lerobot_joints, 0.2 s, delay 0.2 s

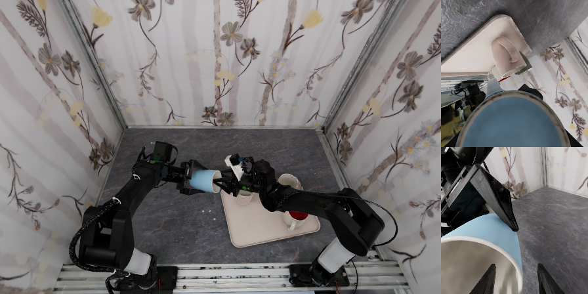R joints 40 95 47 33 -29 9, 306 54 182, 34 91 -23, 87 -40 -28, 45. L joints -8 86 61 -37 59 -91, 293 115 189, 9 -87 -48, 88 -16 45, 79. Camera -130 70 900, 63 -3 -77, -2 -100 2
{"right_j1.pos": 39.5, "right_j2.pos": 94.8, "right_j3.pos": 46.9, "right_j4.pos": 33.0, "right_j5.pos": -28.9, "right_j6.pos": 8.7, "right_grip.pos": 48, "left_j1.pos": -8.4, "left_j2.pos": 85.6, "left_j3.pos": 60.6, "left_j4.pos": -37.4, "left_j5.pos": 58.8, "left_j6.pos": -90.6, "left_grip.pos": 84}

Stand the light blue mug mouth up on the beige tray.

{"right_j1.pos": 39.4, "right_j2.pos": 96.1, "right_j3.pos": 48.3, "right_j4.pos": 34.8, "right_j5.pos": -29.2, "right_j6.pos": 9.3, "right_grip.pos": 49, "left_j1.pos": -8.4, "left_j2.pos": 85.6, "left_j3.pos": 60.6, "left_j4.pos": -37.4, "left_j5.pos": 58.8, "left_j6.pos": -90.6, "left_grip.pos": 40}
